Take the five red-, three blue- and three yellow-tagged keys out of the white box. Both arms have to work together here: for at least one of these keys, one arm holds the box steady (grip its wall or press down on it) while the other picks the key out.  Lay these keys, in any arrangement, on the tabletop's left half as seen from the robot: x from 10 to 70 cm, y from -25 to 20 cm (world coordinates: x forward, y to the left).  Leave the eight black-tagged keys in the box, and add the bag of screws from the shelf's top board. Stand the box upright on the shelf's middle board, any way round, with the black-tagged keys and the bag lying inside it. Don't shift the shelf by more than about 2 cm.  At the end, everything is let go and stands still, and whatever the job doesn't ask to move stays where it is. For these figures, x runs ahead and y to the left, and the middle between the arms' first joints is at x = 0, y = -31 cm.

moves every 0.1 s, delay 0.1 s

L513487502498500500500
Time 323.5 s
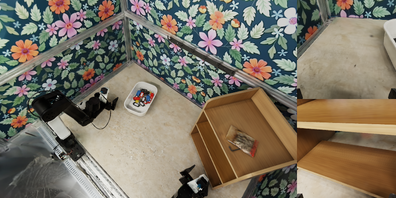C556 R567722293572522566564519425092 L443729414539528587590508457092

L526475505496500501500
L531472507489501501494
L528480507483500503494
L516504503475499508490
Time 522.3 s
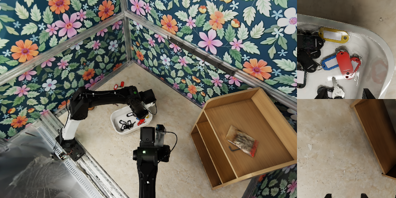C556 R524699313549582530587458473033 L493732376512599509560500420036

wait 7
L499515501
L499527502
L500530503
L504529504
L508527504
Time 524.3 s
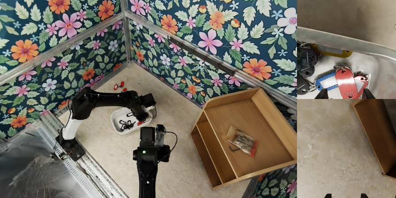C556 R524699313549582530587458473033 L494743377514599510561499421036

L499524500498501503500
L499521499498501503500
L499518499
L499517498
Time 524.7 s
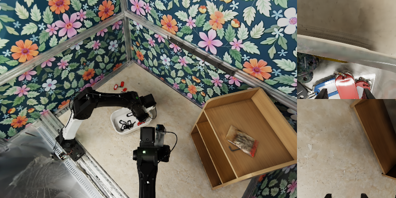C556 R524699313549582530587458473033 L494745378513599509561499421036

L499517498499501502500
L499517498499501502500
L498515498499501503500
L499509498
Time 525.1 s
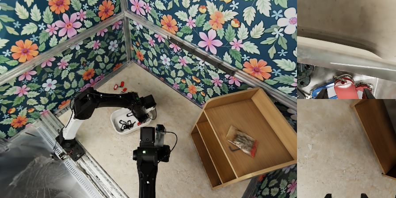C556 R524699313549582530587458473033 L494748378512599509561500421036

L501502499
hold
hold
L501501499500500500478
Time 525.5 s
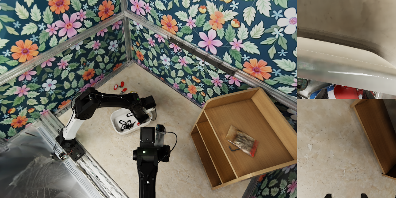C556 R524699313549582530587458473033 L493749378511599508561500420036

L501501499500500500478
L500501499500500500488
L500500499500500500492
L500501499500500500492
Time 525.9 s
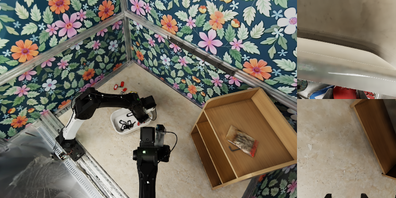C556 R524699313549582530587458473033 L493749378511599508560500420023

L500500500500500500492
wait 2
L499485499
L498470498
L494449497
L490431495502500497490
L472419489506500491490
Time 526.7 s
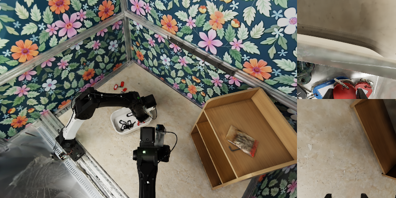C556 R524699313549582530587458473033 L493745378510599508560500420023

L457411483510500485490
L463431486509500487490
L483456494508499490490
L499483502505499495490
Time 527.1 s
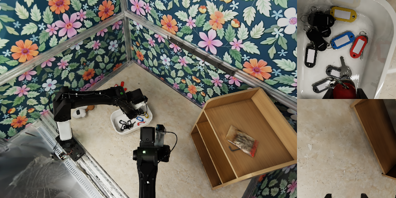C556 R524699313549582530587458473033 L482723373520597513560498420023

L498498502
L499498501
L499496501
L500496501
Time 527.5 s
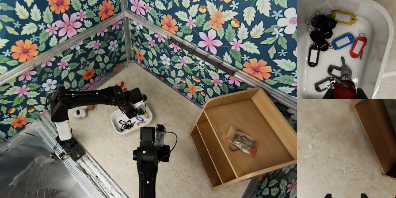C556 R524699313549582530587458473033 L482722373521597515560499420023

L500495501
L500494501
L500494500
L500494500
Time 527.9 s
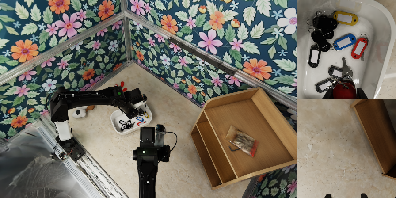C556 R524699313549582530587458473033 L482723373521596516560500420023

L500494500
L500495500
L500496500
hold
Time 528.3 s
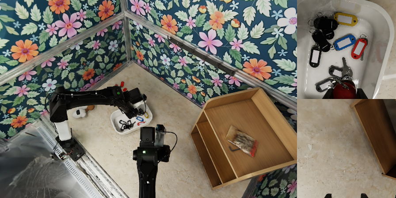C556 R524699313549582530587458473033 L482721373522596517560500420023

hold
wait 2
L498500527499509502508
L495500554499519504500
L494500577498527506500
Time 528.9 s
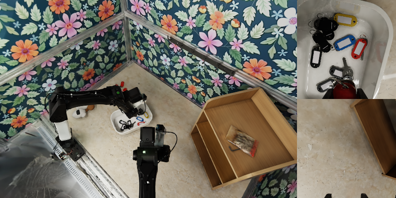C556 R524699313549582530587458473033 L482720376523596516558500418023

L493505584498532508500
L492511576496538510500
L491512568495541511500
L490529553494537509500
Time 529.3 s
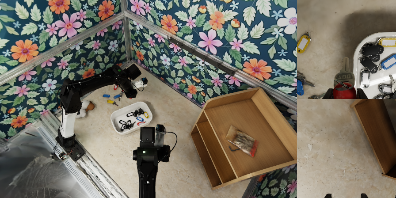C556 R524699313549582530587458473033 L481718407522596514539505408023

L487546538493531509500
L482564512491523508500
L484569500492515505500
L481564494495509501500
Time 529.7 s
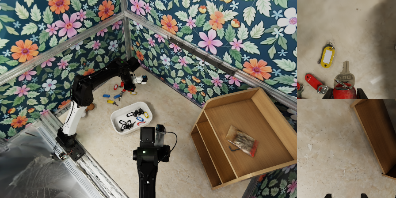C556 R524699313549582530587458473033 L476730421516599506514504401023

L481554499498506498500
L485533506501503494500
L488525508502503494500
L495518506501502495500
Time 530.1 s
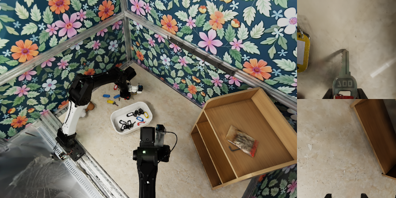C556 R524699313549582530587458473033 L467747418512599501510500400023

L502506505501502494500
L502503504500502496514
L501503503499501497514
L500502501498501497509
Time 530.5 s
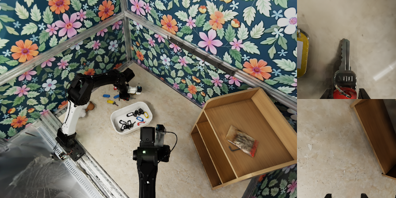C556 R524699313549582530587458473033 L467749419515599503508502400031

L499502500498501498500
L499503499498501498500
L499502498
L500502497
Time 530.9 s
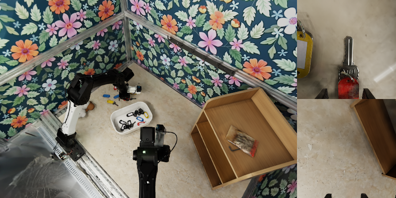C556 R524699313549582530587458473033 L467749420517599503508501400036

hold
L500474499
L499448499
L499423499
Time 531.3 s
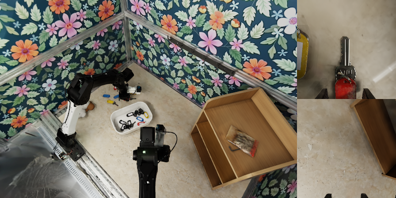C556 R524699313549582530587458473033 L467748419517599501507500400036

L499406498
L505421474499508500500
L511445450497517501500
L518479425494527503500
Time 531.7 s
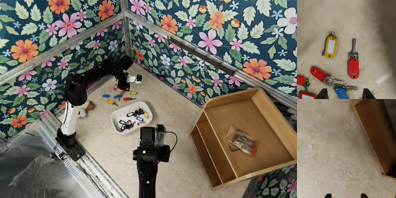C556 R524699313549582530587458473033 L470723421522597506505505400036

L531498413495534502500
L534510412496536500500
L535512420498535498500
L528524447500526496500
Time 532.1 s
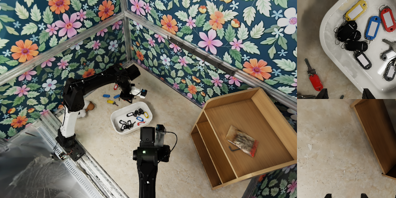C556 R524699313549582530587458473033 L479722394519598493471498404036

L522536469501517495500
L513528488501509496500
L510513500502504496500
L512501502503502496500
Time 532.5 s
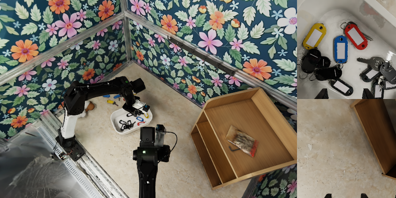C556 R524699313549582530587458473033 L483732382518597487454497411036

L508500501502501497500
L505501499
L502501498
L501501498
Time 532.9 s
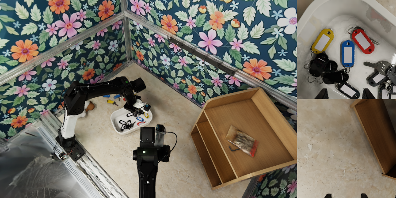C556 R524699313549582530587458473033 L485732383522597489453501411036

L500501498
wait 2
L504513495
L507523492
L508525492
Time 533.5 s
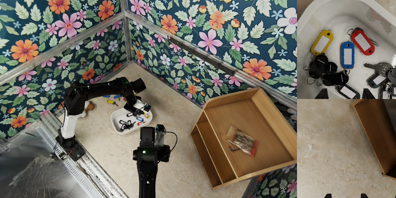C556 R524699313549582530587458473033 L485733382522597489453501412036

L509525496
L509525501
L507527502
L505526501
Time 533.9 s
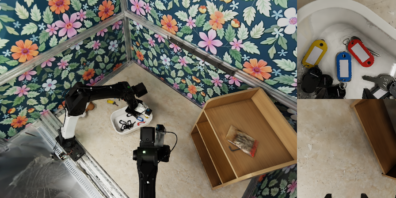C556 R524699313549582530587458473033 L487738380523597489452502412036

L504523500
L504520501
L503516501
L502517501
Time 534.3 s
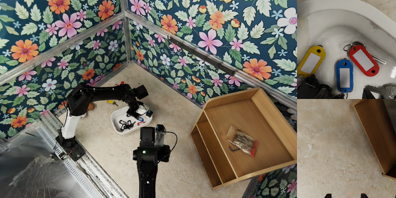C556 R524699313549582530587458473033 L489743379523597489452502412036

L501518500499499503500
L500519500499499503500
L500518500499499503500
L500514500
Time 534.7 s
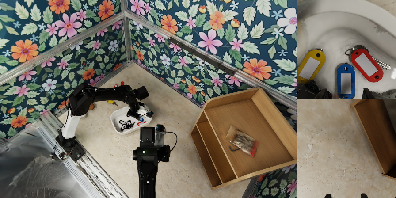C556 R524699313549582530587458473033 L489745379523597489452502412036

L499512500
L499511500499499503500
L498511500499499503500
L498511500499499503500
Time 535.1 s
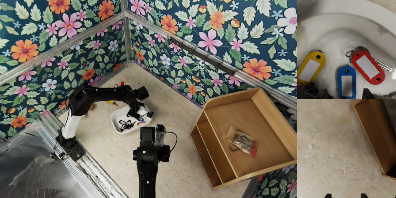C556 R524699313549582530587458473033 L490746380523597489452502412036

L498509500
L499504500
hold
hold
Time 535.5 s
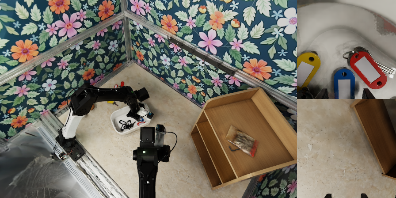C556 R524699313549582530587458473033 L489748379521597488452500412036

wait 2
L501502502
L501505502
L501507502
L501509502
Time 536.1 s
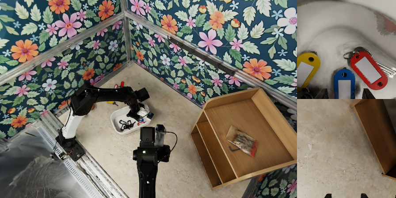C556 R524699313549582530587458473033 L489749379521597488453500412036

L500507501
L499505501
L499504500
L499503500
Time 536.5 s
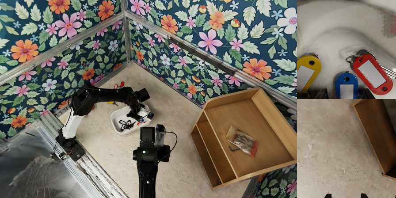C556 R524699313549582530587458473033 L490750380521597489453500412036

L498503500
L498503500
L498503500
L498502500
L498502500
L498502500
L498502500
L499502500
L499502499500500500478
L499502499500500500478
L498502500500499500487
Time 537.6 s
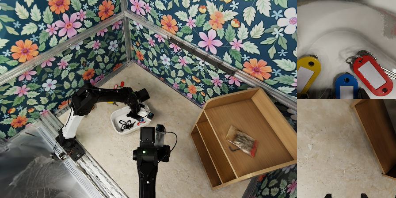C556 R524699313549582530587458473033 L490750380522597489453500412024

L498502500500499501493
L498502500500500501493
L498502500500500501493
L498502500
L498502500
L497487500
L495472501
L492451503
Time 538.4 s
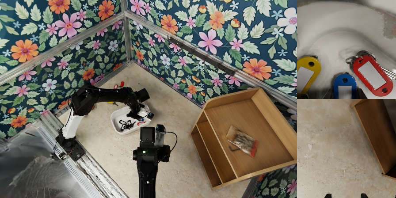C556 R524699313549582530587458473033 L490750379522597488453500412022

L489431505
L483410512501500495490
L475398517501500492490
L476421512500501493490
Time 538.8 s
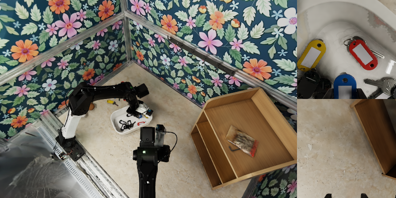C556 R524699313549582530587458473033 L486737381520597488453499412022

L485448502499502495490
L493474492497503498490
L498483490497503498490
L501482493498503497490
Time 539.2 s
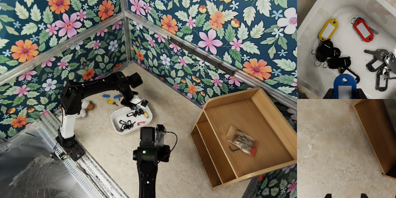C556 R524699313549582530587458473033 L481725385522597489455500411022

L503482494499503496490
L504483496500502496490
L504485498500501496490
L503488498501501497490
